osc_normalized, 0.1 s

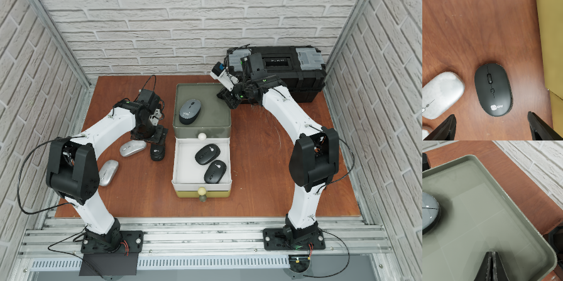R 455 -71 222, 43 62 -65, 84 -55 3, 0. L 354 189 93, 20 -1 -98, -23 -97 -3, 78. Camera -141 -39 908, 51 1 -86, -1 -100 -2

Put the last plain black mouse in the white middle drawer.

[0.000, 0.000, 0.000, 0.000, 0.000, 0.008, 1.00, -0.001, -0.004, -0.030, -0.002, 0.023, 0.137, -0.71]
